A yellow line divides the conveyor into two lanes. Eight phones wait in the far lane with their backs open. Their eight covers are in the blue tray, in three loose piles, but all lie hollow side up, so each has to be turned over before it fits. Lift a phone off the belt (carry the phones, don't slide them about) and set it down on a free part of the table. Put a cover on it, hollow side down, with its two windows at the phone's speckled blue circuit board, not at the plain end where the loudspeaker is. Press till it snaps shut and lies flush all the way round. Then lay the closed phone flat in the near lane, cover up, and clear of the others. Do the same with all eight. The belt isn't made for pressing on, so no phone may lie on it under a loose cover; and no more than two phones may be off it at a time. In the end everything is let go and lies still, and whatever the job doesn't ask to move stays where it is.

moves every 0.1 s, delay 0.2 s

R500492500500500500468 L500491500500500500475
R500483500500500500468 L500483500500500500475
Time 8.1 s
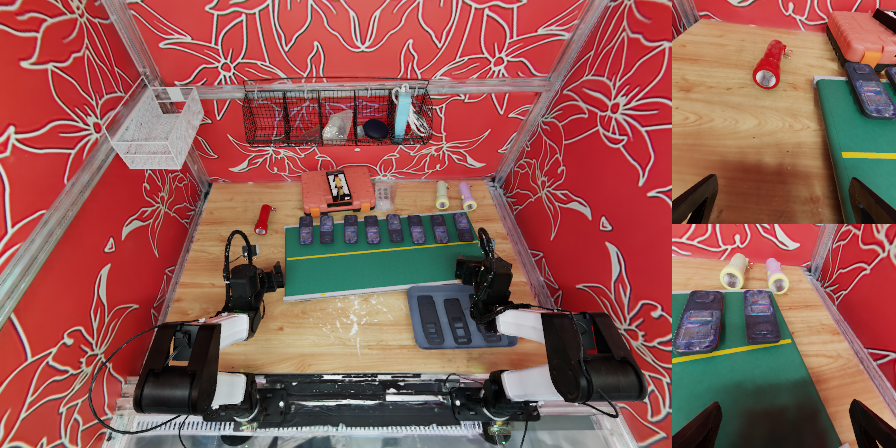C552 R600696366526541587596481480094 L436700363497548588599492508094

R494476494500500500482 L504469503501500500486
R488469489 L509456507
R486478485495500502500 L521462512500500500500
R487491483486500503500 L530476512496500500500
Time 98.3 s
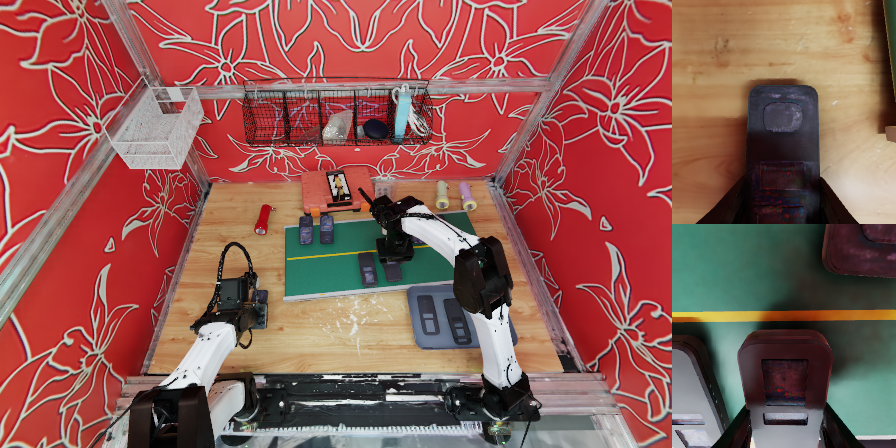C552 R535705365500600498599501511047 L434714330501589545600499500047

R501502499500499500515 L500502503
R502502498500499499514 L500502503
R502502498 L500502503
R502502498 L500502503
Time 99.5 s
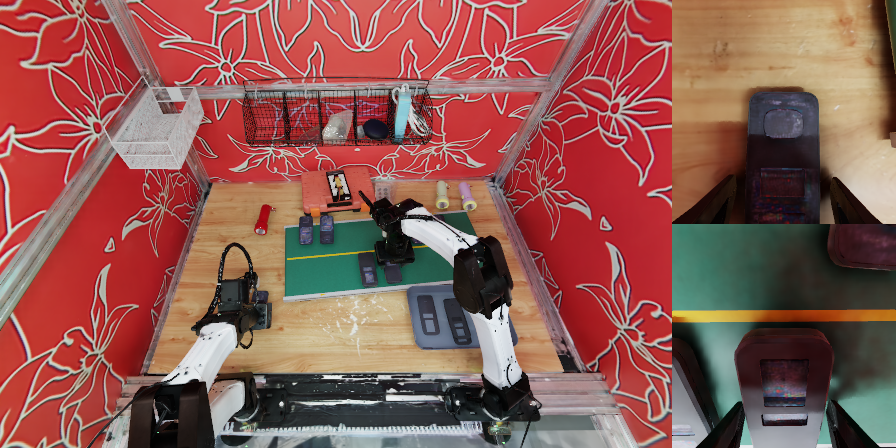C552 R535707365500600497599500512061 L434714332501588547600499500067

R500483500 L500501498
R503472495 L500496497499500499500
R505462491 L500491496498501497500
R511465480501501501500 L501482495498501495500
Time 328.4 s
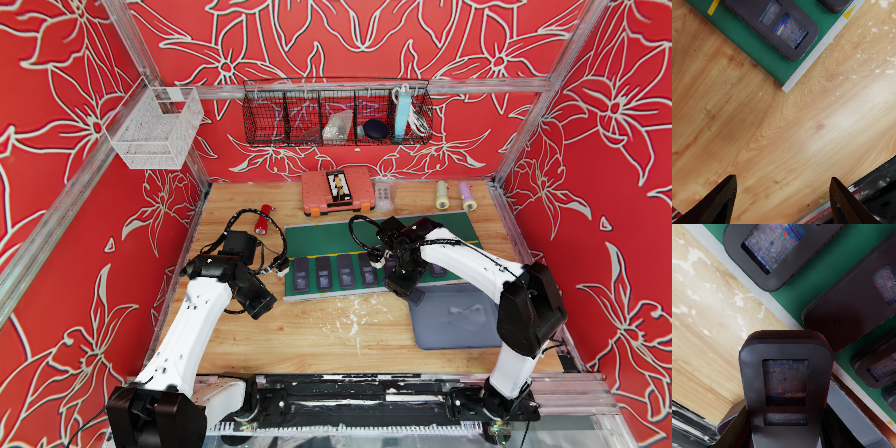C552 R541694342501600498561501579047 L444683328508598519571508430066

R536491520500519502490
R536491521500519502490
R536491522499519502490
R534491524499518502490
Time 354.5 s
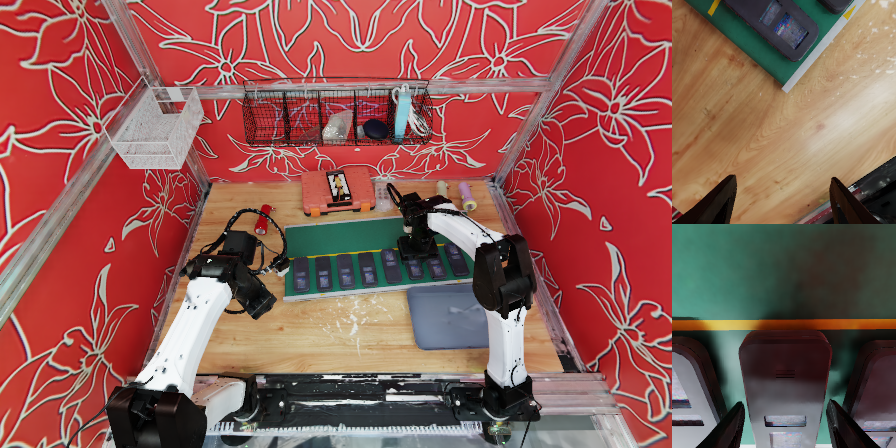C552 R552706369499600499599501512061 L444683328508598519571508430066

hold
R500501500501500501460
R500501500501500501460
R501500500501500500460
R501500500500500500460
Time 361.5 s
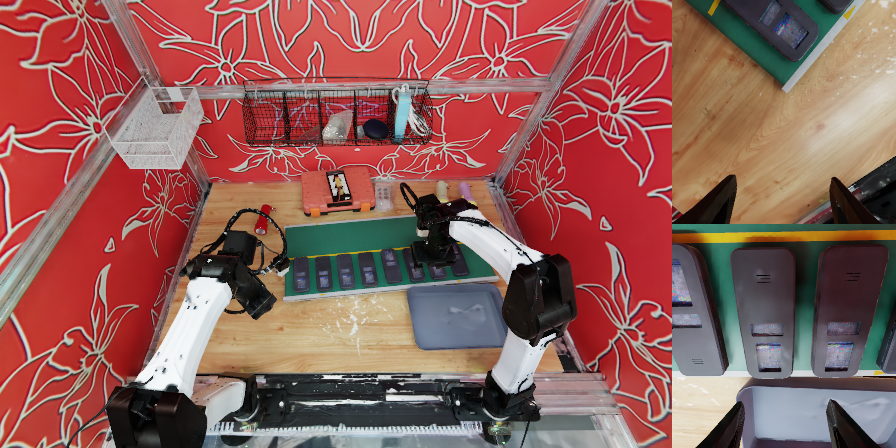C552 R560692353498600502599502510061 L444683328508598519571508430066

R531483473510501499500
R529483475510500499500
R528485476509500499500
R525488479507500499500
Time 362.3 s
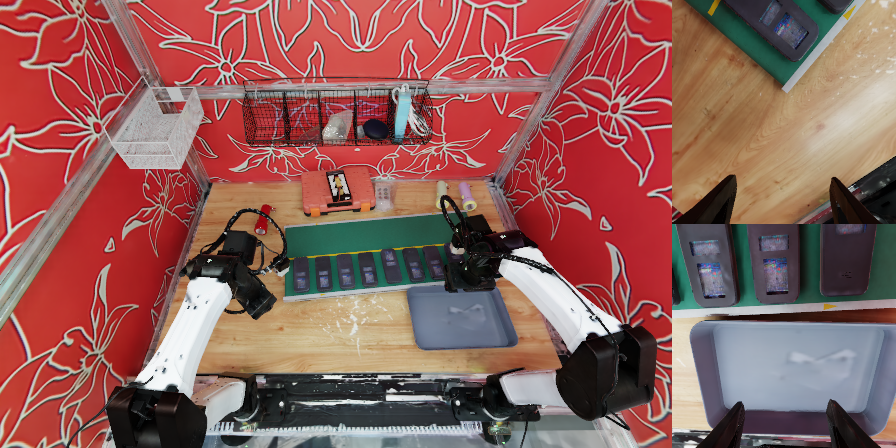C552 R574686337496599514600502507061 L444683328508598519571508430066

R514494488503500498500
R513495489503500498500
R512496490503500498500
R512496490
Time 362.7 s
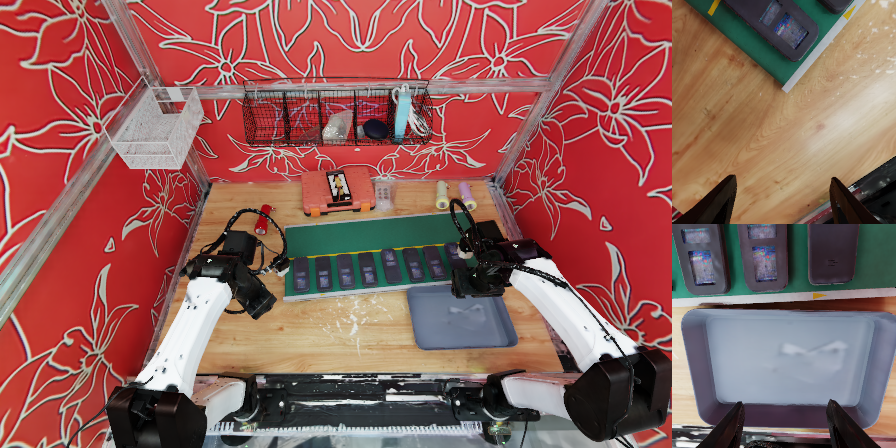C552 R578684333496598517600502508061 L444683328508598519571508430066

R511495491
R511495491
R511496490
R510497491
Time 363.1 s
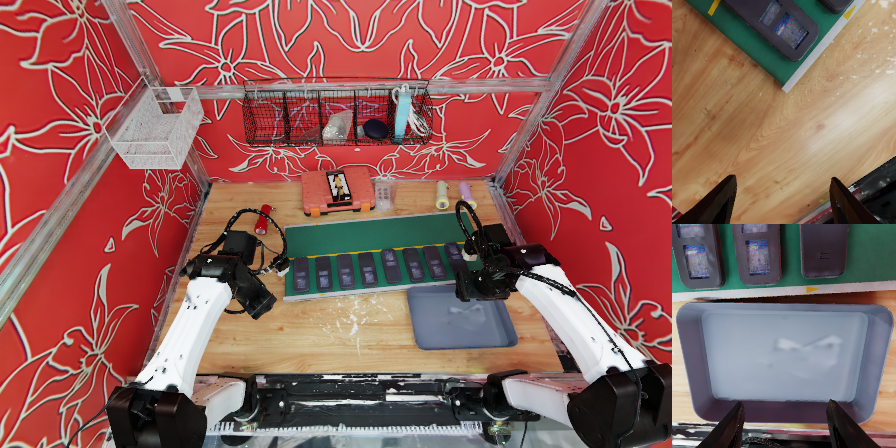C552 R579683331497598519600502507061 L444683328508598519571508430066

R507498494
R506499496
R505499496
R505499497
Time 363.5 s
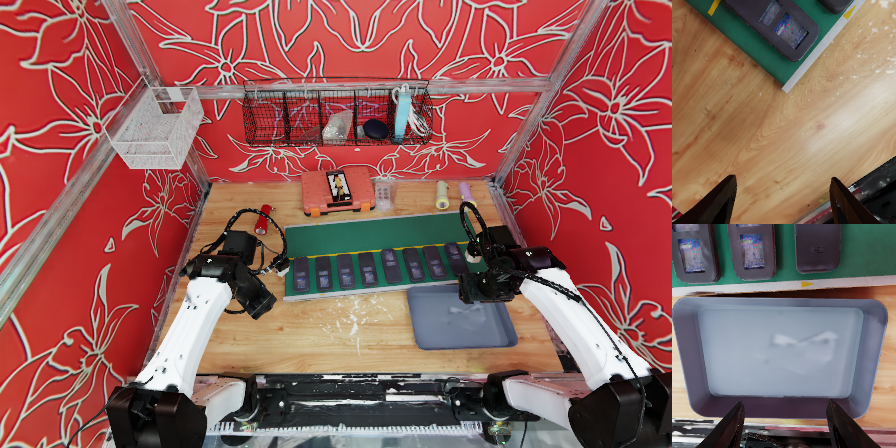C552 R581683330497598519600502508061 L444683328508598519571508430066

R505498497
R504498498
R503499498
R502500499
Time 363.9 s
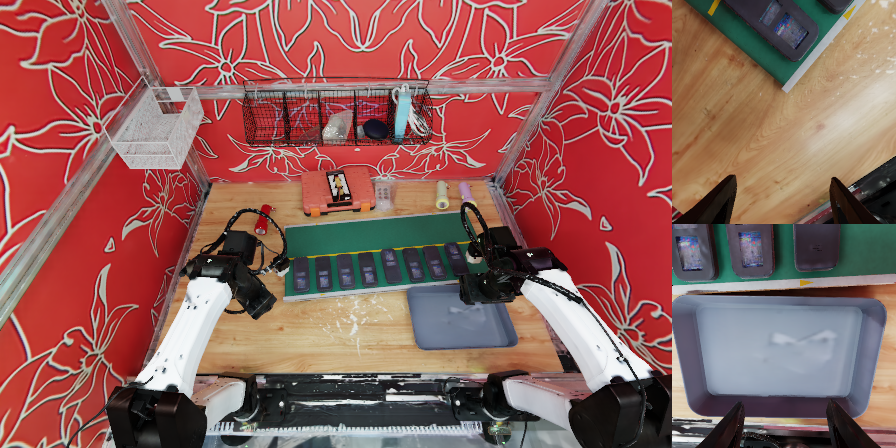C552 R581683329497598519600501508061 L444683328508598519571508430066

hold
hold
hold
hold
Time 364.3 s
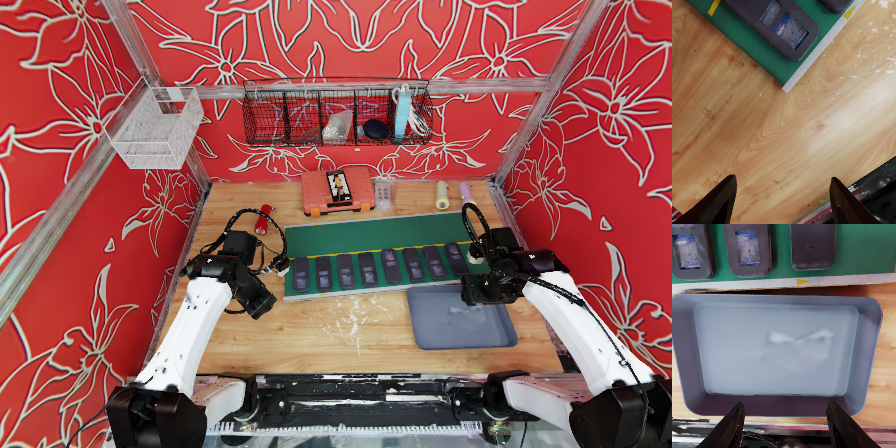C552 R582683329498598519600501508061 L444683328508598519571508430066

hold
hold
hold
hold
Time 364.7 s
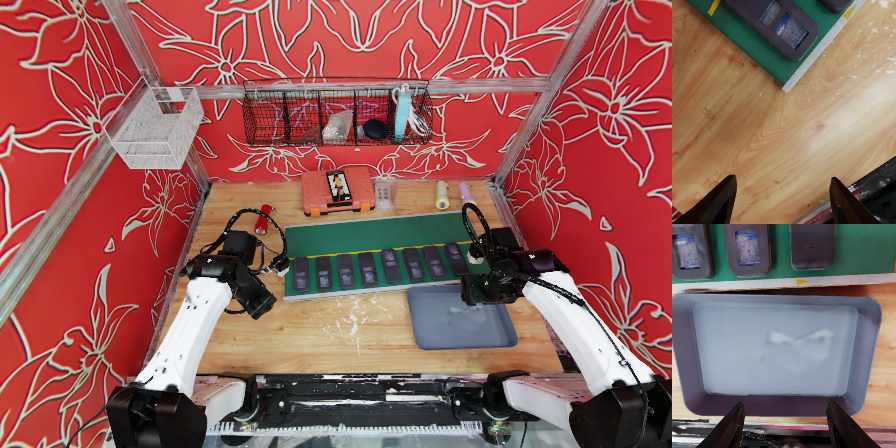C552 R582683329498598519600500508061 L444683328508598519571508430066

hold
hold
hold
hold
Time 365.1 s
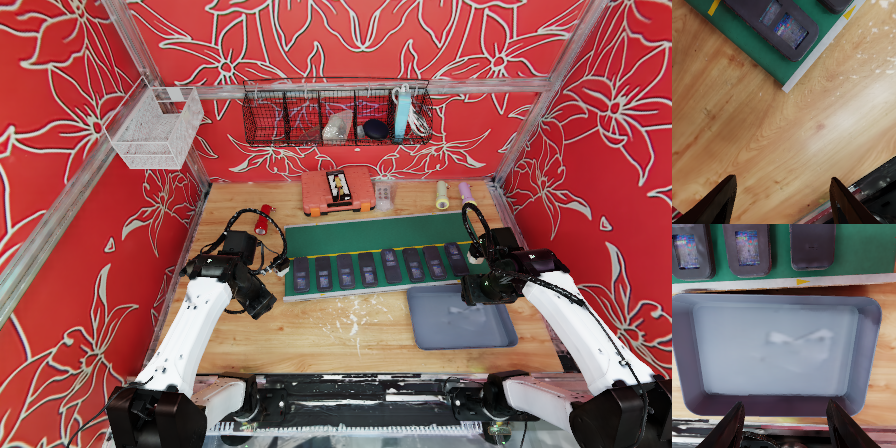C552 R582683329498598519600500508061 L444683328508598519571508430066

hold
hold
hold
hold
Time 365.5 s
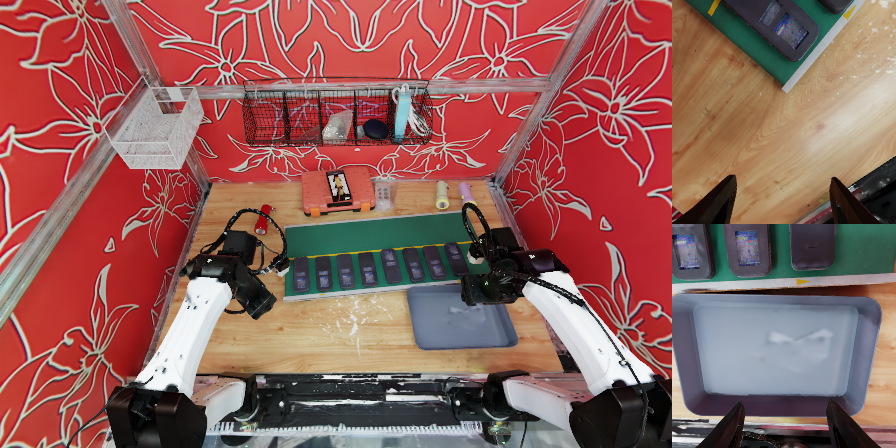C552 R582683329498598519600500508061 L444683328508598519571508430066

done
